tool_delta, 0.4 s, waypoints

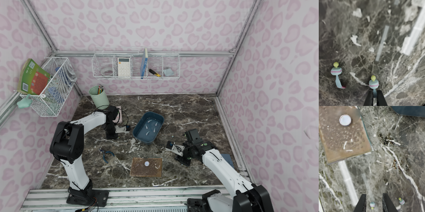R 96 785 297, -47 86 17, 34 0 94, 22. L -292 855 449, 0 100 -1, 27 -1 -96, 7. Camera 877, 0 76 64, 100 0 0

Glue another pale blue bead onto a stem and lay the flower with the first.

R498499500502498501501 L500499502500499500493
